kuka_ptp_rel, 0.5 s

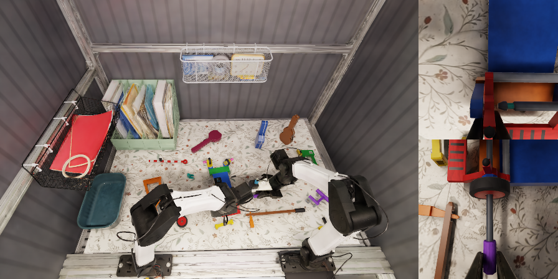R joints 11 95 55 -48 -31 -86, 251 -162 52, -10 51 -85, 99 17 -1, 13. L joints -62 107 71 -48 -16 -70, 198 9 41, 26 4 -97, 16 -99 0, 8. Camera -107 67 894, 63 -1 -78, -2 -100 0

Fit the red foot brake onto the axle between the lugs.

R: PTP_REL {A1 1.65, A2 -0.29, A3 -0.46, A4 1.15, A5 0.09, A6 1.91}
R: GRIP(0.0)
L: PTP_REL {A1 0.00, A2 0.00, A3 0.00, A4 -0.05, A5 0.03, A6 -0.06}
L: GRIP(0.0)
